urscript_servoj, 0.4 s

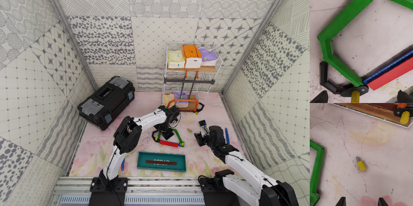R joints 14 54 21 -8 -3 -5, 273 -230 98, 71 22 -67, 32 -95 2, 39. L joints -48 125 103 -67 -2 4, 287 -1 67, 0 0 -100, -78 -63 -1, 85. Camera -119 62 894, 63 -1 -78, 0 -100 1
servoj([0.2430, 0.9511, 0.3671, -0.1443, -0.0497, -0.0890]) # right
rq_move(147) # right
servoj([-0.8297, 2.1782, 1.7902, -1.1753, -0.0294, 0.0659]) # left
rq_move(21) # left

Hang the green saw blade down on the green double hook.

rq_move(146) # right
servoj([-0.7687, 2.1202, 1.7549, -1.1990, -0.0297, -0.2790]) # left
rq_move(20) # left
